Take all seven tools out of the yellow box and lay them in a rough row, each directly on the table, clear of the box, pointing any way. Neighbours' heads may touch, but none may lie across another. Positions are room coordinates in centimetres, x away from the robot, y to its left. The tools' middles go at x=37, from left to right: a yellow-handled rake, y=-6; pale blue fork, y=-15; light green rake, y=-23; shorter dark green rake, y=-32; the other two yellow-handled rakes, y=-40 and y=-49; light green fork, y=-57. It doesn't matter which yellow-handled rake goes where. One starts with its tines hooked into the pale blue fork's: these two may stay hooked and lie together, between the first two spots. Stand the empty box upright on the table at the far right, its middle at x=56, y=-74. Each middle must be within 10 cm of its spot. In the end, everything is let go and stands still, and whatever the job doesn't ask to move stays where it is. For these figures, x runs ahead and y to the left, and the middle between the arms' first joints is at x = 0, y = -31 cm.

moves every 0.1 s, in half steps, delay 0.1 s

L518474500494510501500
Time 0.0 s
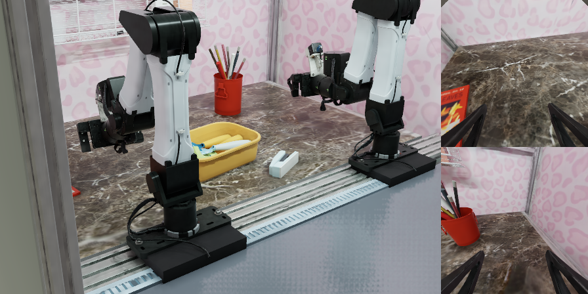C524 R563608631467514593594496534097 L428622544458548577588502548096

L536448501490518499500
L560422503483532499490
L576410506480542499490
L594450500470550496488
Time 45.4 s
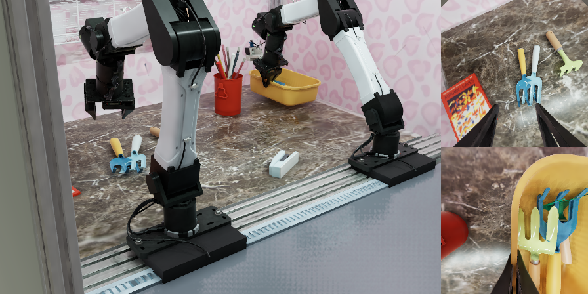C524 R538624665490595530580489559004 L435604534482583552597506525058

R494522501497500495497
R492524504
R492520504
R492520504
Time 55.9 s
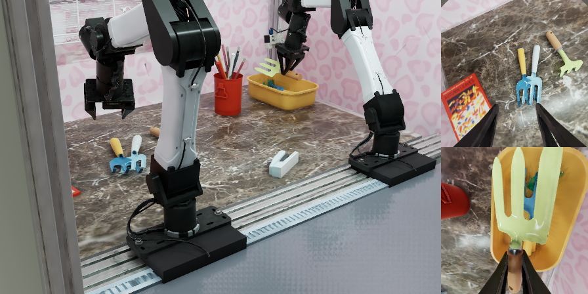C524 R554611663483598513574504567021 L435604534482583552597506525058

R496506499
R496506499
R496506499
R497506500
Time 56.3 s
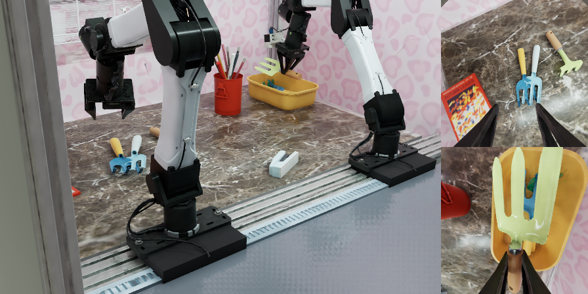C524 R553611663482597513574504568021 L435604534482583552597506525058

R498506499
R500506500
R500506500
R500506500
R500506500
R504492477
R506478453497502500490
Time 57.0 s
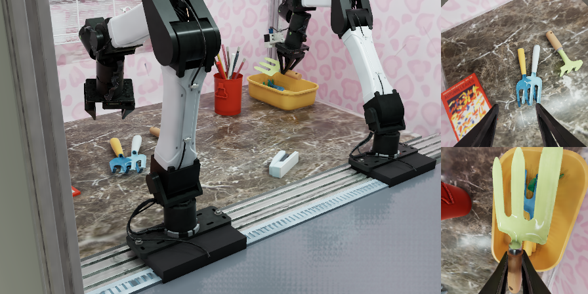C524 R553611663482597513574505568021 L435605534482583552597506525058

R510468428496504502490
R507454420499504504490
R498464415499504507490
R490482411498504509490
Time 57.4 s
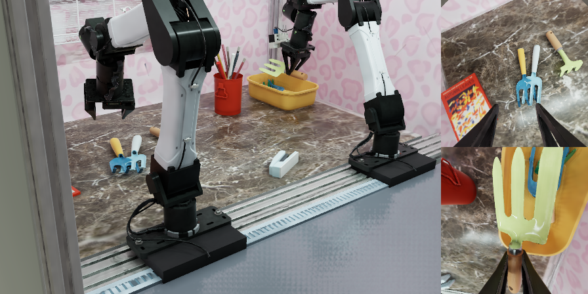C524 R557607651482598510574507566021 L435605534482583552597506525058

R488500412495506506490
R486508413494506508490
R481508417495508509490
R478510417495508509490
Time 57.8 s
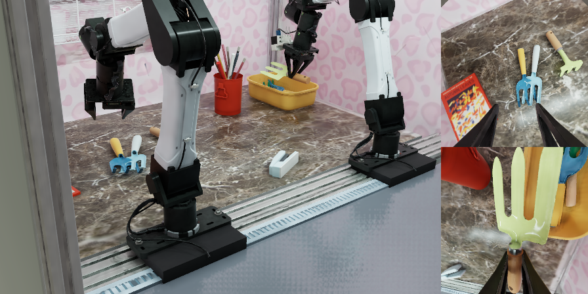C524 R556608635480598506575512565021 L435605534482583552597506525058

R474516419495508509490
R471522422494508511490
R474538429492510509490
R473548436492510509490
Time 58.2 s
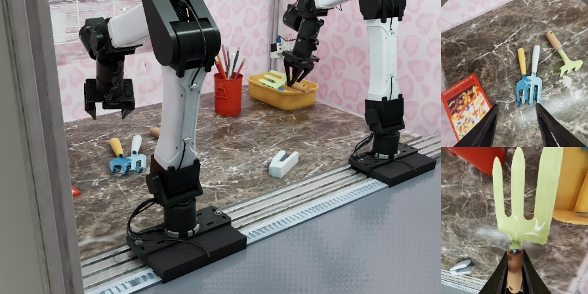C524 R553611623477597503576516563021 L435605534482583552597506525058

R474562450494510508490
R475566461496508507490
R480548481501506506490
R481540492505506507490
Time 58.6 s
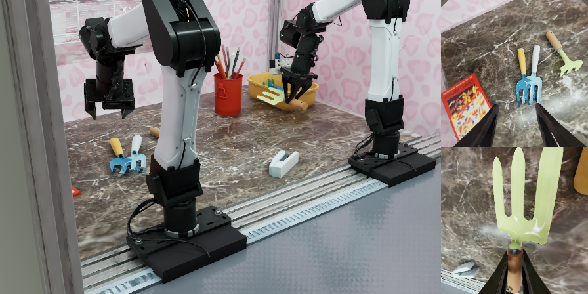C524 R551621613476597498577521560021 L435605534482583552597506525058

R482536500506504505490
R486542498505502504490
R488532498
R490534499
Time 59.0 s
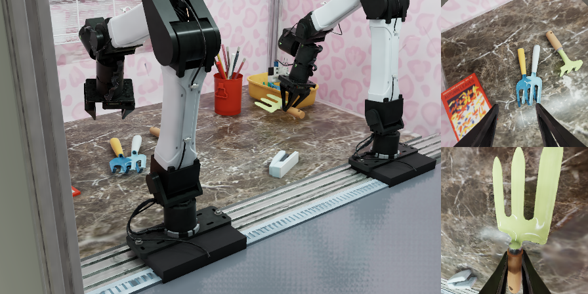C524 R549626613473596501577521560021 L435605534482583552597506525058

R491536498
R495540493
R498540493495502496490
R498536493
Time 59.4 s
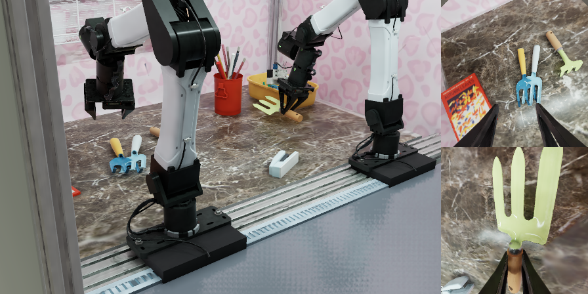C524 R549629613472596503577521560021 L435605534482583552597506525058

R498534493
R499536492
R501536490495500496490
R501530490495500496490
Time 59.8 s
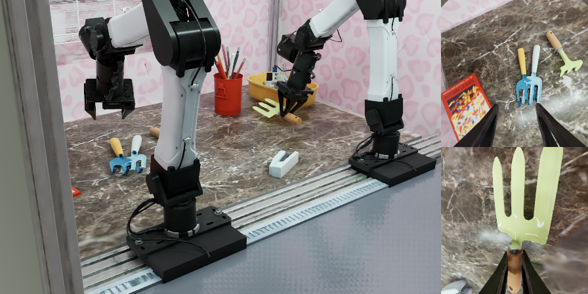C524 R548631614472596503578521560021 L435605534482583552597506525058

R501524490
R501522490
R501522490495500496490
R502522488495500496514
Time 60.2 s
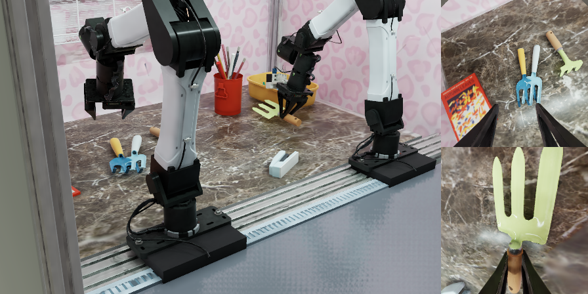C524 R548632614472596503577521560021 L435605534482583552597506525058

R503518490495500496511
R502510494497500497509
R501504498
R501504498
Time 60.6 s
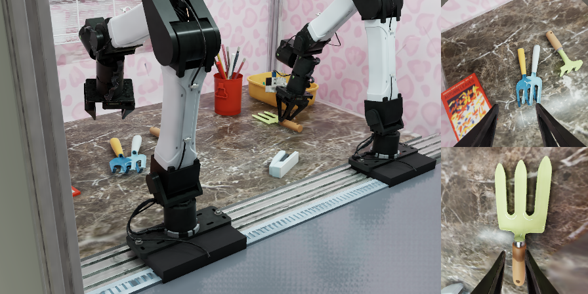C524 R548634613473596501578521559031 L435605534482583552597506525058

hold
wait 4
R508472499
R518444500
R527412515
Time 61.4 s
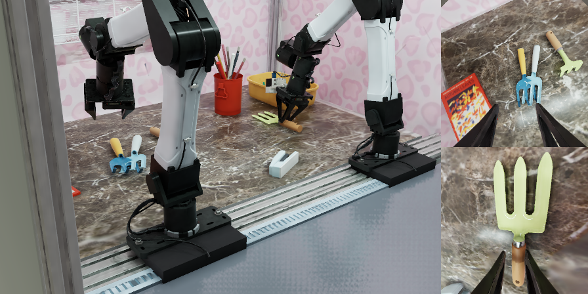C524 R549634612474597499578521559031 L435605534482583552597506525058

R530382536
R532388558513500497500
R535410561516498490500
R534444562518496481500
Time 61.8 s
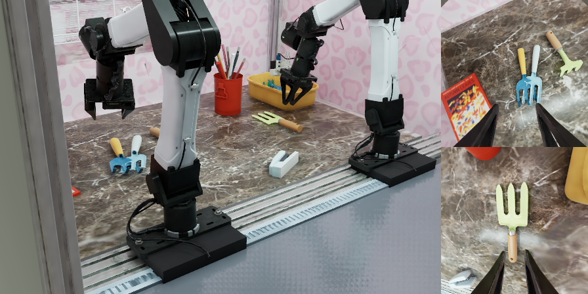C524 R552621619473596504579520558031 L435605534482583552597506525058

R535464571519496477500
R533484582519498477500
R534492591518500476500
R533492595519500477500
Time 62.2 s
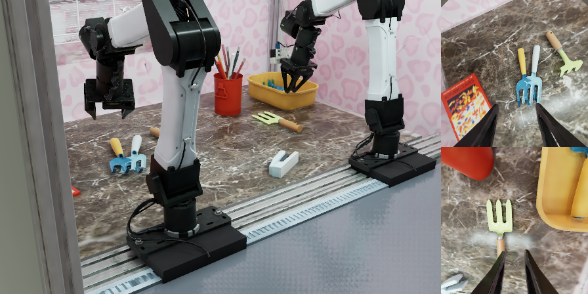C524 R554616630481598511579508561031 L435605534482583552597506525058

R530488598524498478500
R529486597524498478500
R529486594522498479500
R523484576520498485500
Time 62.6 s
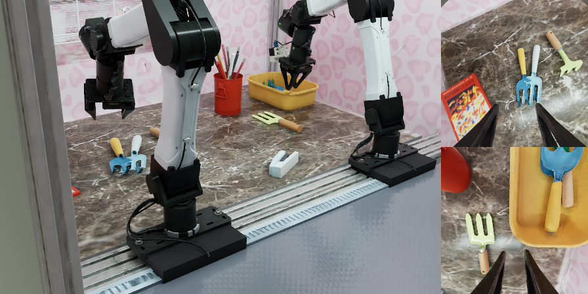C524 R556617643490598519579496561031 L435605534482583552597506525058

R523484566517500486500
R521484559516500487500
R518484559517500488500
R518486547513500490500
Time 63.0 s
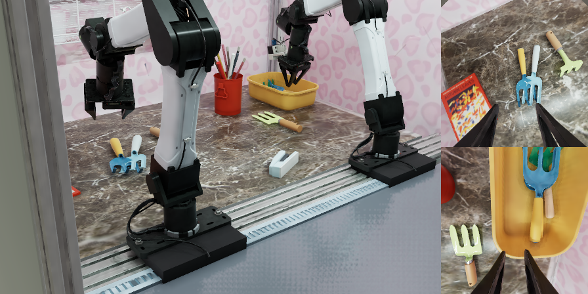C524 R557617651495597525578488562031 L435605534482583552597506525058

R520486542512500492500
R515484544512502492500
R515484541512502495500
R515484541511502493500
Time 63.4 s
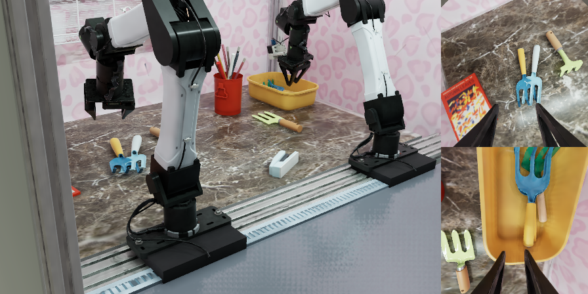C524 R558617655498596528577484562031 L435605534482583552597506525058

R516484534509502495500
R515484536511502493500
R516486534511502493500
R514486533509500495500
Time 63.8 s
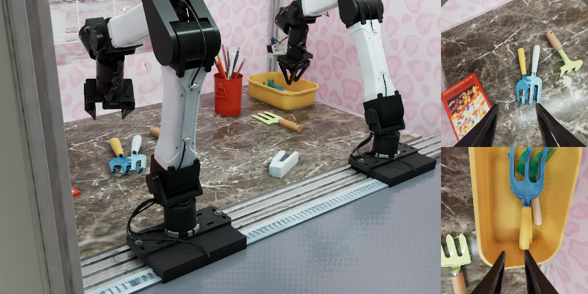C524 R559617658500596530577481561031 L435605534482583552597506525058

R513486529508500496500
R514484524508502496500
R512484523508502496500
R512484523508502496500
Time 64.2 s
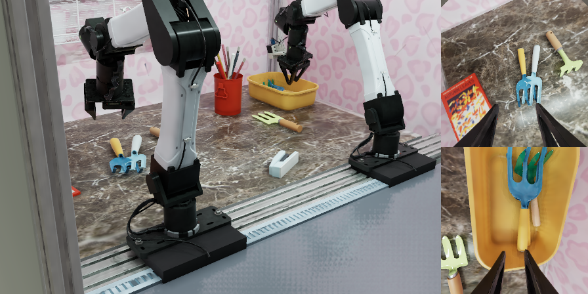C524 R559617659501595530576480561031 L435605534482583552597506525058

R511484522507502498500
R510486516507502498500
R508492509
R505498504
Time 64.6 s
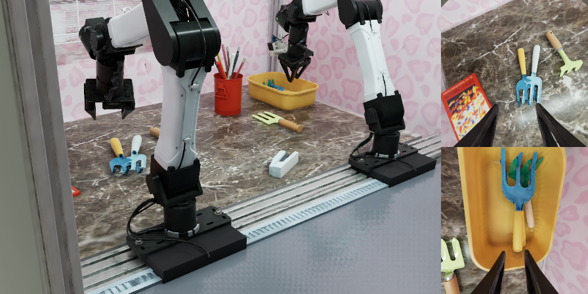C524 R560616661502594533577477560031 L435605534482583552597506525058

hold
hold
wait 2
R498514514
R496530530
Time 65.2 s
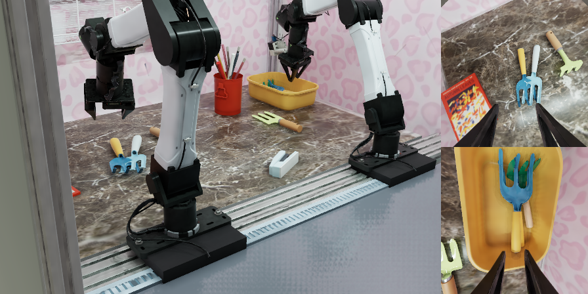C524 R560615662502594534577477560031 L435605534482583552597506525058

R494546542
R493554546
R494552539
R493548533
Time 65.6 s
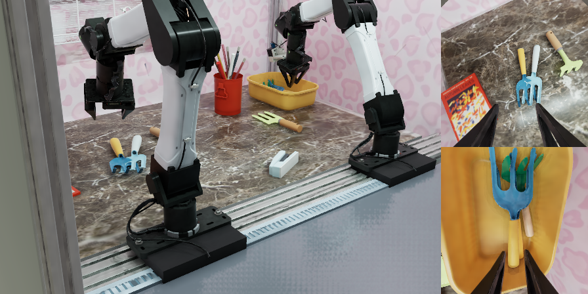C524 R561623667504594533577477560031 L435605534482583552597506525058

R493540528
R492538525
R492530519
R492524516
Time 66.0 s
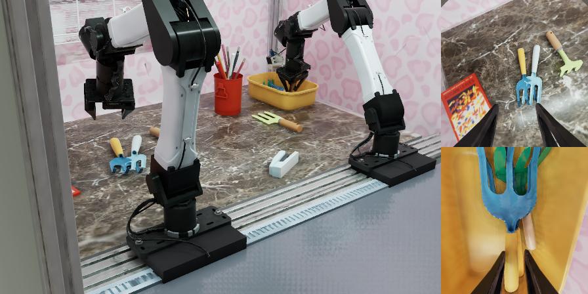C524 R561630671504594533577476560031 L435605534482583552597506525058

R494514511
R494508508
R493504505
R493504505
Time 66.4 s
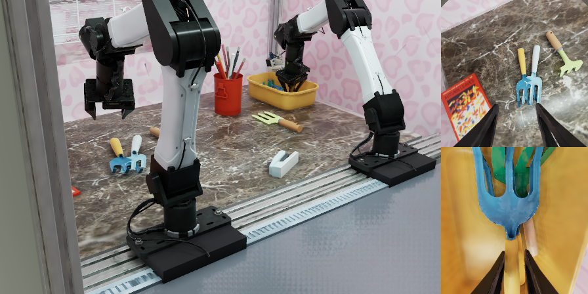C524 R560632672503594533577476560031 L435605534482583552597506525058

R493504505
R493504505
R495504503500500503469
R496502502500502503469
R499502502499502502482
R500500500499502502482
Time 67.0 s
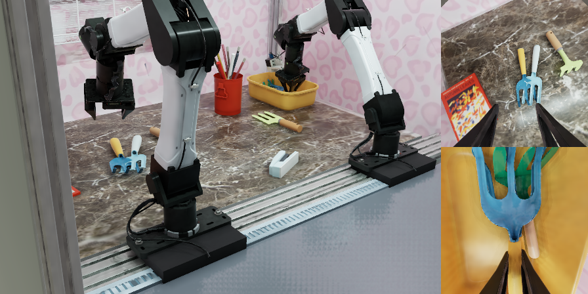C524 R560632672503594534577476560020 L435605534482583552597506525058

R500500500499502502482
R503472497
R503444497
R503418497
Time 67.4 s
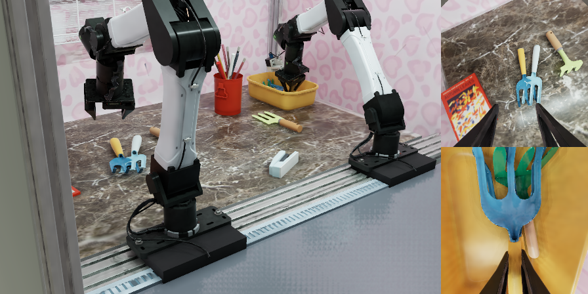C524 R560631673503594533577477560020 L435605534482583552597506525058

R502400494
R503404490
R506410484
R508428478
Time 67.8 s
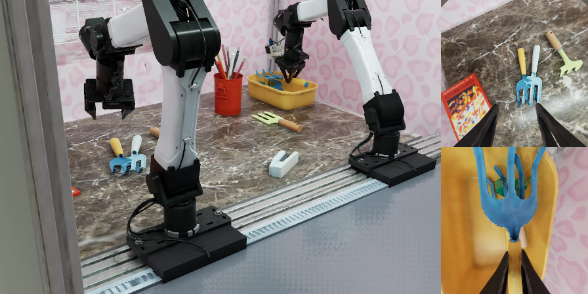C524 R559620675502594534577476559020 L435605534482583552597506525058

R508438478
R508450481
R506458484
R504466485
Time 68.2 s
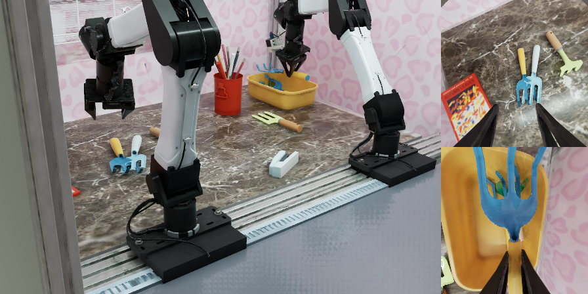C524 R560616674503594533577477560020 L435605534482583552597506525058

R503466490
R502464491
R502464494
R502464494
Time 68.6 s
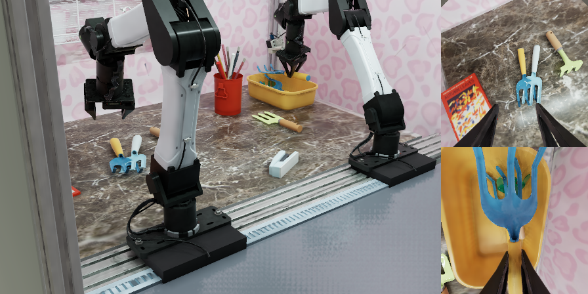C524 R560616672504595531577478560020 L435605534482583552597506525058

R500468497506500502490
R500478500
R500494500
R500506500
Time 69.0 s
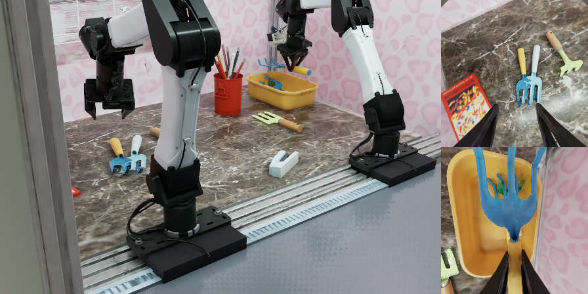C524 R560610672503594534577477559020 L435605534482583552597506525058

R500510500
R500510500
R500510500
R500508500
R500510500
R500508500
R498508499
R498508499
R498494477
R497480453
R498470428
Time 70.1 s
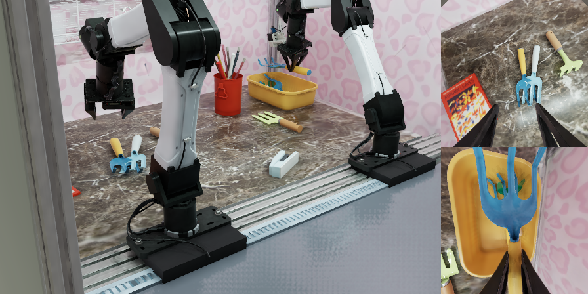C524 R561611671503595533577477559020 L435605534482583552597506525058

R489450416504498501490
R482448415510496503490
R484462416512498502490
R490480419510500501490
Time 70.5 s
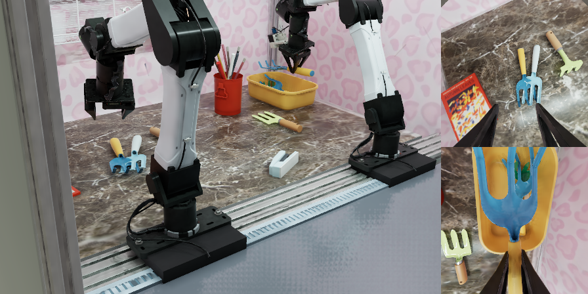C524 R560607655502595531576478561020 L435605534482583552597506525058

R491490420508502499490
R493490421510502501490
R491486423510502501490
R493486421510502501490
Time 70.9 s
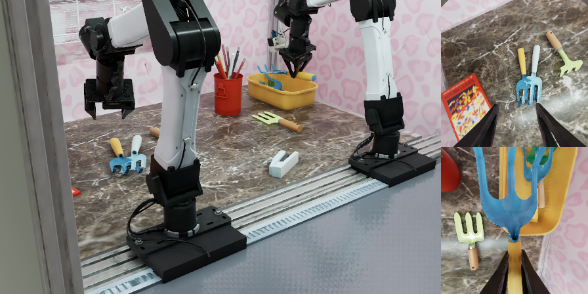C524 R559608642503595530575478562020 L435605534482583552597506525058

R491486423510502501490
R494490420510502501490
R495492418508504499490
R492494418508504499490
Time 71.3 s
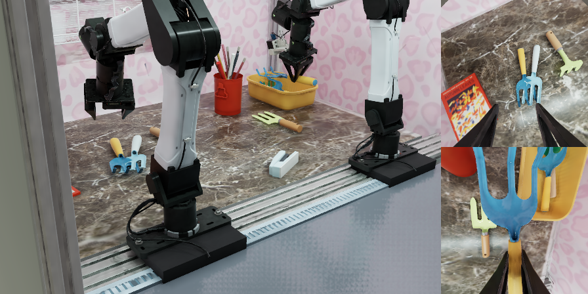C524 R557607628502595532574477563020 L435605534482583552597506525058

R490496419507504501490
R484498419506504499490
R480498421505506497490
R470500426505506497490
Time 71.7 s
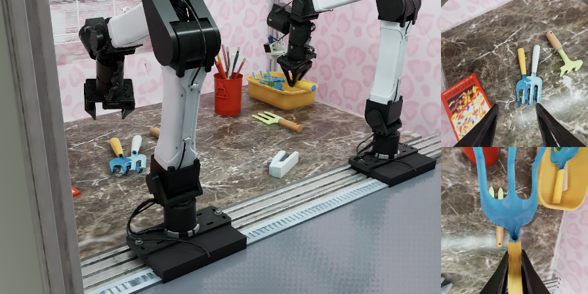C524 R552607614500594534573477564020 L435605534482583552597506525058

R468502426504508495490
R463504435504508495490
R458504441505508494490
R446504455505508494490
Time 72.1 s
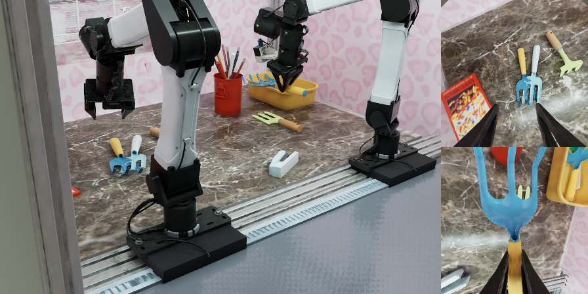C524 R543607600499594535572476566020 L435605534482583552597506525058

R437504463507508495490
R431504471507508495490
R432508472508506494490
R432516475508506494490
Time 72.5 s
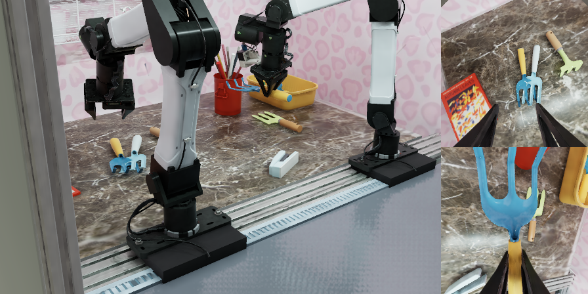C524 R530608594500594535572476565020 L435605534482583552597506525058

R437524476508504494490
R441538480508504494490
R446548484508502494490
R451560490507502495490
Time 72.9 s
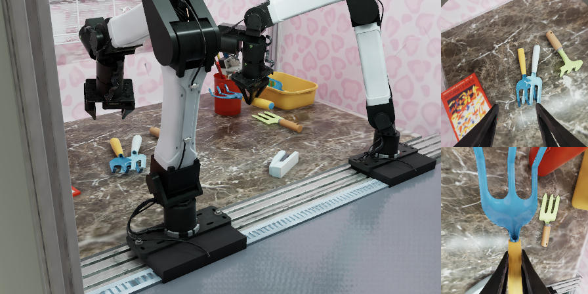C524 R519614589502594535571474565020 L435605534482583552597506525058

R454564496508502496490
R466544500508502499490
R473540504509502502490
R479534506509502502490
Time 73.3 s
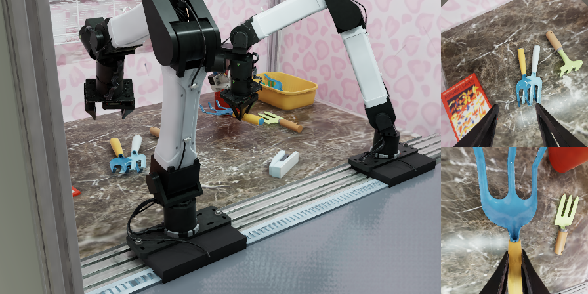C524 R514623587503594535571473565020 L435605534482583552597506525058

R485540506508502499490
R495538503508500496490
R500536503507500495490
R503532503507500495490
